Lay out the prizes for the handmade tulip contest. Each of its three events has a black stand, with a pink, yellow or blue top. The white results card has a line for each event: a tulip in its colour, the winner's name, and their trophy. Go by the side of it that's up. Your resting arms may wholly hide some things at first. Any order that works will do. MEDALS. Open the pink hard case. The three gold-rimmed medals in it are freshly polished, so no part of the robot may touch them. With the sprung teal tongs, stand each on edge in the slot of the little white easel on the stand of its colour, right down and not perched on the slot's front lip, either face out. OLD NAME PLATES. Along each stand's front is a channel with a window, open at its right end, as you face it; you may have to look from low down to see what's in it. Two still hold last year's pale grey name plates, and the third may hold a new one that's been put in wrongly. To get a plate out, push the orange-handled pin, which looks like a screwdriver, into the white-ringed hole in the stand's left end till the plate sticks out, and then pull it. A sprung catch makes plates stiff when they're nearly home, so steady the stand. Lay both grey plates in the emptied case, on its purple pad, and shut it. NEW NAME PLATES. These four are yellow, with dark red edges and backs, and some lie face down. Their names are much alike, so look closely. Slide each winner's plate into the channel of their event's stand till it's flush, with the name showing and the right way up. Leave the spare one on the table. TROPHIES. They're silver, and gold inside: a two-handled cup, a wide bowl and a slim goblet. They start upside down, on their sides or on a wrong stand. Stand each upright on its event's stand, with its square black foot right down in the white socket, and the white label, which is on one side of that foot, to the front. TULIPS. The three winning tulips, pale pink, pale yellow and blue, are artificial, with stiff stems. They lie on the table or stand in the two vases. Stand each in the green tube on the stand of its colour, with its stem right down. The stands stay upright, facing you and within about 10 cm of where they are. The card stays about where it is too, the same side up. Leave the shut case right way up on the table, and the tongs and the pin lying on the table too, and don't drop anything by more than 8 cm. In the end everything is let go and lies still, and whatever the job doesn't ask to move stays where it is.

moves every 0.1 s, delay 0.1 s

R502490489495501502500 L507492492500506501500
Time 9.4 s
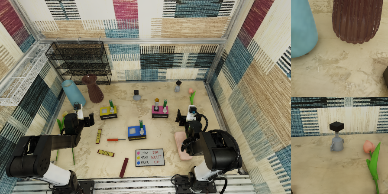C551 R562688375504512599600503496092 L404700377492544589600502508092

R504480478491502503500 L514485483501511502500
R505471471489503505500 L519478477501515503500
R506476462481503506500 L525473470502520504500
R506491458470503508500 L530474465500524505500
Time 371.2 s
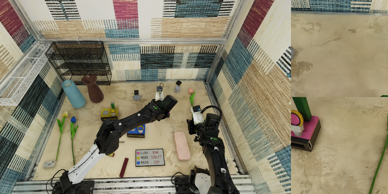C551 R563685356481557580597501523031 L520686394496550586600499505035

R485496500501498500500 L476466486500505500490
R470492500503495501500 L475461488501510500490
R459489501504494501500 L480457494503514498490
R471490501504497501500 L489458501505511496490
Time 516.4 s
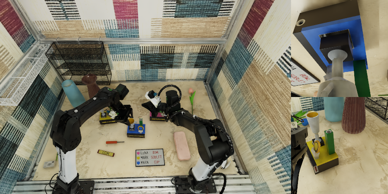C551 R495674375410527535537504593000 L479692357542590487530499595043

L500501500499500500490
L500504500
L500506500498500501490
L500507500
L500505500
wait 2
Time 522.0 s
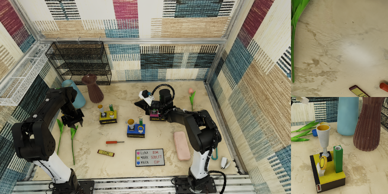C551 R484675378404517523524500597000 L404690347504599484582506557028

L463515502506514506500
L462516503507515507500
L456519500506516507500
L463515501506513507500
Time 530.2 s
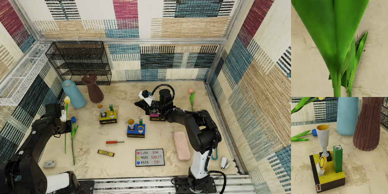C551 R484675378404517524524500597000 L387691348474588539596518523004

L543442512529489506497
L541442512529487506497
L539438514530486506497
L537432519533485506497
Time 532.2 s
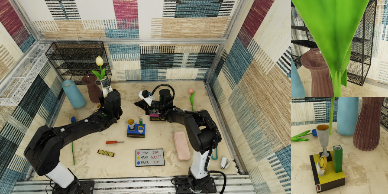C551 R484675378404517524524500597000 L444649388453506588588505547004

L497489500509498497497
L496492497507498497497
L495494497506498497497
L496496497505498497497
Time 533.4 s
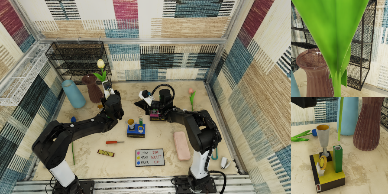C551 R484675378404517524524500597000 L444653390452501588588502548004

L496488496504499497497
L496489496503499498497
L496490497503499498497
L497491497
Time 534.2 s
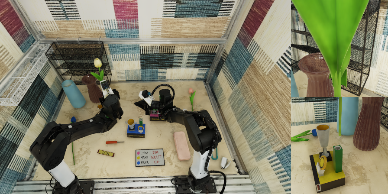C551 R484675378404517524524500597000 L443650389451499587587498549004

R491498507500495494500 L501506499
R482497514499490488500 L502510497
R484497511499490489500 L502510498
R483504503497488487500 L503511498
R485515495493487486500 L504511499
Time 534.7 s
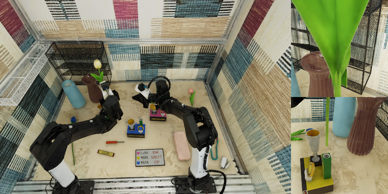C551 R481670385405523520520494598000 L442651388451499587587498549004

R483515498493487486500 L504513498
R489512494494489490500 L504512499
R492511490493490491500 L505510501
R492510491494491492500 L505509501
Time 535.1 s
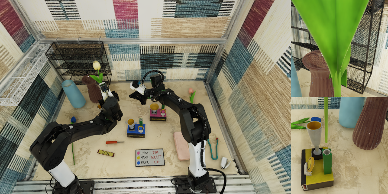C551 R476671388407535512511495599000 L441652388450499587587497550004

R490506493495491493500 L505509502
R490505493495492494500 L505510502
R491505492495492494500 L505510502
R492506494495493494500 L505509502
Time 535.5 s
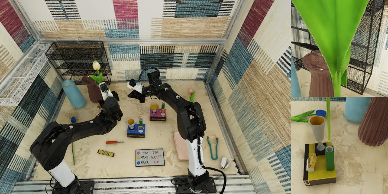C551 R474672389409541506504496600000 L441653388450499587587496550004

R492506494496493494500 L504508501
R495507492496495495500 L503504500
R497507491496496496500 L502501500
R499507491496497497500
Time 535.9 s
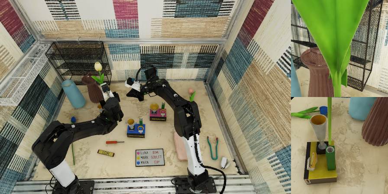C551 R472672390411545501500498600000 L442655388450499587587498550004

R498505493497498499500
R497504494
R497503495
R497503495
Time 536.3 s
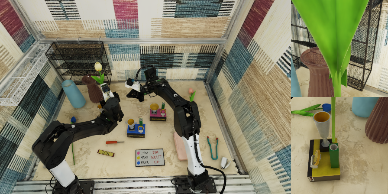C551 R472672389411546500499499600000 L442655388450499587587498549004

R498503496
R499502498
R500502499
hold
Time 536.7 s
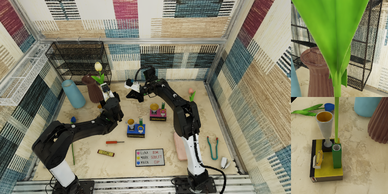C551 R472673388412547498498500600000 L442655388451499587587498549004

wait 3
L501503501499500501497
L501506502
L502509502498500502497
L502509503
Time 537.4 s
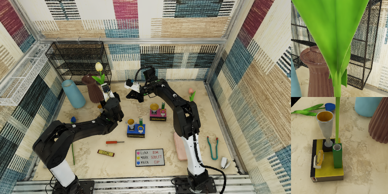C551 R472673388411546498498501600000 L443656388451500587587500549004

L501508502498500501497
L501507502
L501504501499500501497
L501507502
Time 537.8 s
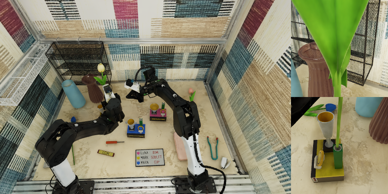C551 R472673388411546498498501600000 L443659389451501587587502549004

L501509502498500501497
L501508502
L500503501
hold
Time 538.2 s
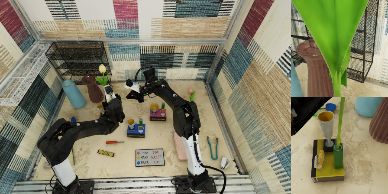C551 R472673388411546498498501600000 L444661389451501587587504549004

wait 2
L500509501
L500516501
L500523501
L499525500
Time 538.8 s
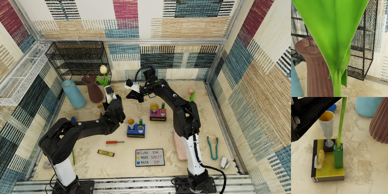C551 R472673388411546498498501600000 L444664390451502587587505549004

L498523499
L498520499
L498513499503500498497
L498510499503500498497
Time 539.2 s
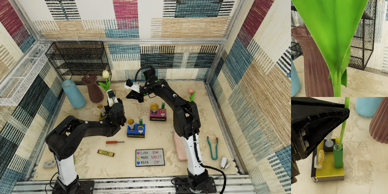C551 R472673388411546498498501600000 L444672390451503587587506549004

L498509499
L498509499
L497509499
L497508499
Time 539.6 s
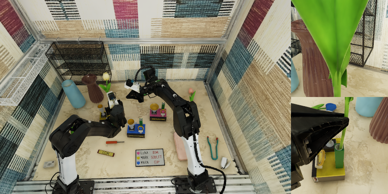C551 R472673388411546498498501600000 L444675390451502587587505549004

L497507499
L498508499
L498509499
L498508499
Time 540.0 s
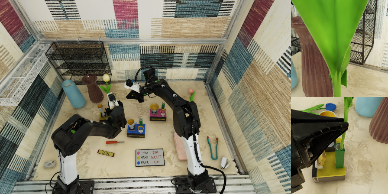C551 R472673388411546498498501600000 L444677390451502587587504549004

L497505499
L497503499
L497502499
L498502498
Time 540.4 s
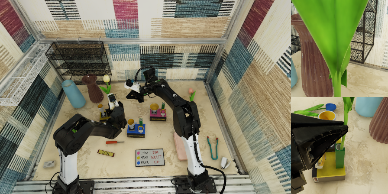C551 R472673388411546498498501600000 L444678390451502587587504549004

L498502498
L499502499
L499502500
L499502500
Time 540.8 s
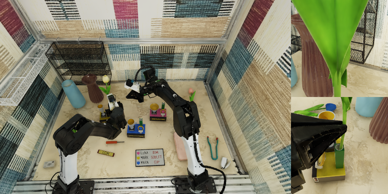C551 R472673388411546498498501600000 L444678390451501587587503549004

hold
hold
L501502500
L501502500
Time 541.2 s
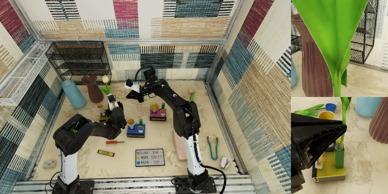C551 R472673388411546498498501600000 L444678390451501587587503549004

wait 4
R508501502497507496528 L500502500499500501524
R516503504493513493528 L500502500499500501524
R525501505490519490518 L506501490499500501517
R532490507491522490500 L512497479
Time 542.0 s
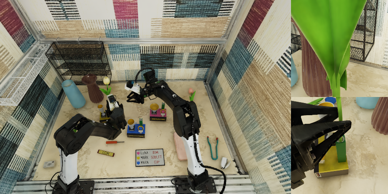C551 R474679387414551499504510599026 L444680389451502587587505549027

R541481510493524490500 L517493471
R546480511493525489500 L519487466502499497500
R549486509491525489500 L519471474503505495500
R551493507489524488500 L520458481503511494500
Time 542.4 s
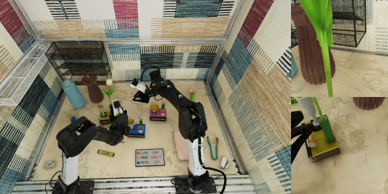C551 R484676390419558511524515596026 L452683382456504590589511544027

R540496503491519490500 L515458490503511493500
R541496502491517490500 L524466492502514493473
R543495501491517490500 L533478492499517495473
R542493500492516491500 L537484491499517496491
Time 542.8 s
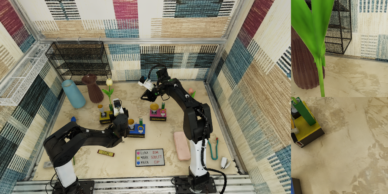C551 R496678392427566518542521589026 L457674378466505594594508533005

R545491501493517491500 L540483491499517495500
R545490500494516491500 L542482491500516494500
R546490500493516491500 L546480491501517493500
R547492500493516491500 L548479491502517491500
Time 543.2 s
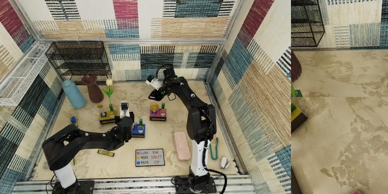C551 R509679393436573522556525579026 L470676374484511598598512514000

R547492500493516491500 L548482492502516491500
R546489501494516491500 L548485492501516491500
R534486501497512493500 L537487495501512492500
R535486501497512493500 L538492495500512493500
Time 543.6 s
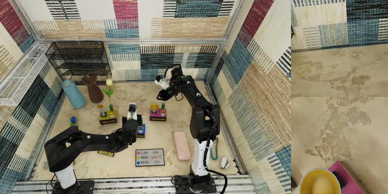C551 R522681394444580524568527568026 L484675370502513599600508497000

R538489501496513492500 L540494494500513493500
R545490502495515491500 L548494492500516493500
R536491502496512493500 L536491494501512493500
R537496501495512492500 L535489495501513492500
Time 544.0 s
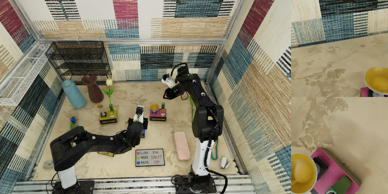C551 R533681395452584526577526559026 L495679367516516597598508482000

R539501500493513491500 L536489495500514492500
R541504501492514491500 L540488494500515492500
R547509503491517490500 L539487494500518492500
R549514502489518490500 L535487495500519492500
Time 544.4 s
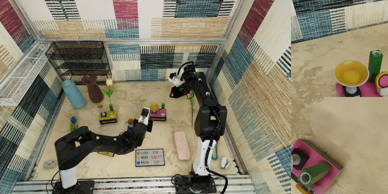C551 R543680396460587528584524549026 L505681365530518594595506468000

R545514500489516490500 L529486497500517492500
R545515500489517490500 L522484498501512492500
R545516500489517489500 L514481501502507492500
R540514499490516490500 L508478504503502493500
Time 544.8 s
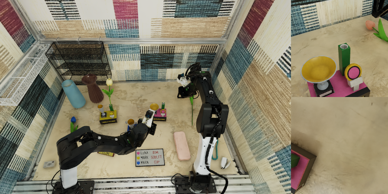C551 R556685397470592525592521533026 L512684362545521587588504453000

R540518499489517489500 L505477506503500493500
R541521498489518489500 L504477507503499493500
R535518498490516490500 L504477507503499493500
R535521498490517490500 L503480506503499494500
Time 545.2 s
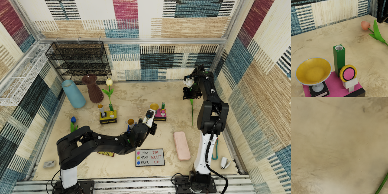C551 R567691398481596520597516517026 L513682362547520586587502451000

R532520498490516490500 L501486503502499495500
R529520498491516490500 L500490501501499496500
R523514497493512491500 L500492501501500497500
R519512496494511492500 L500492501
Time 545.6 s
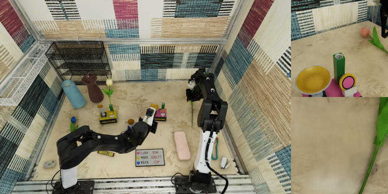C551 R574699399489598514599510503026 L514680363548518586587501452000

R517510497494510493500 L500493500
R516511498495510493500 L500494500
R515512498495509493500 L500495500
R515510497495508494500 L500495499
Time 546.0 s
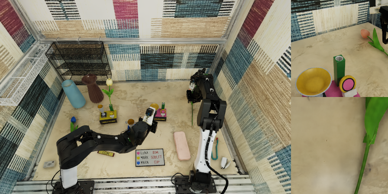C551 R576703398493599511600507496026 L514680363548517586588500452000

R514508498496507494500 L500496500
R514508498496507494500 L500496500
R514507498496507494500 L500497500
R513505499497506494500
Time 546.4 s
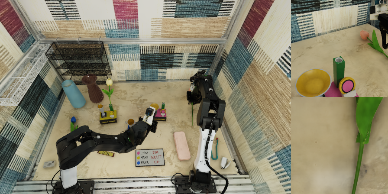C551 R578706398496600508599505491026 L514679363548517586587499452000

R512502499497505495500
R510500499498504495500
R510498498498503496500
R509498497498503496500
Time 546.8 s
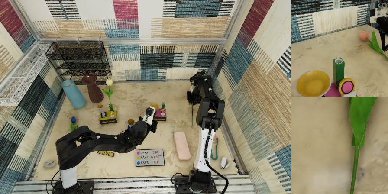C551 R579707399498600507599503488026 L514678363548516586587499451000

R509498497498502496500
R507499497498502497500
R505500497498501498500
R502501497
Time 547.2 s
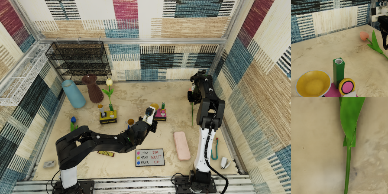C551 R580706399501600507599500486026 L514678363548516586587499452000

R501501498
hold
hold
hold
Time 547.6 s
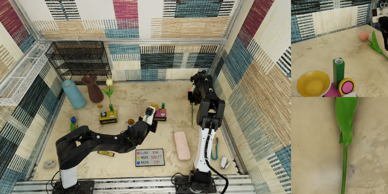C551 R581707398501600505599499486026 L514678363548516586587499452000

hold
R502511501500501500500
R504520501
R504522499498501501500
R504526498
R503525499
R501519500
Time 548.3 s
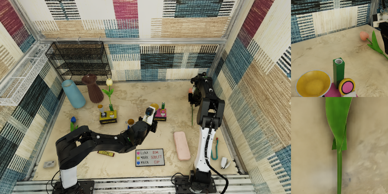C551 R583712397501600503599499485026 L514678363548516586587499452000

R500517501
R499516502
R499516500
R499514499
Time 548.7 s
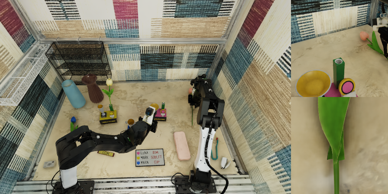C551 R583716398501600504599499484026 L514678363548516586587499452000

R499514499
R499514500
R499515499
R498515499
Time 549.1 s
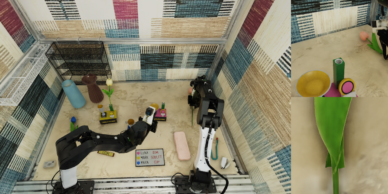C551 R583718398501600504599499484026 L514678363548516586587499452000

R498512498
R499509499
R498507498
R498507498
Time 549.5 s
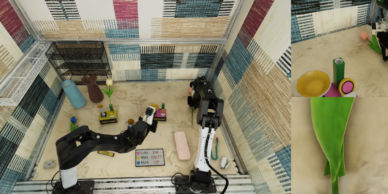C551 R583720398501600504599499484026 L514678363548516586587499452000

R498507498
R498507497
R498505498
R498505498
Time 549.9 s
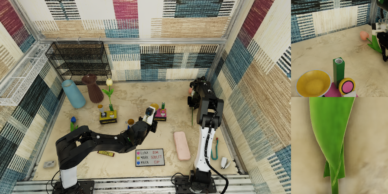C551 R583720398501600504599499484026 L514678363548517586587499452000

R499505498499500500473
R499504498499500500473
R501505498498500499490
R500504497
